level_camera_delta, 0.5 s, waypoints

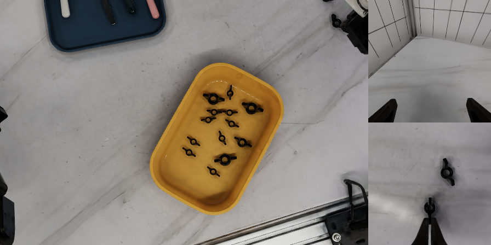R 294 746 290, -23 94 25, 74 0 68, 6. L -395 673 131, -57 32 76, 79 -3 61, 92. Camera 772, -1 99 15, 100 1 0

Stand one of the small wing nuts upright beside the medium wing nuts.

R472457474500499500513 L500500500
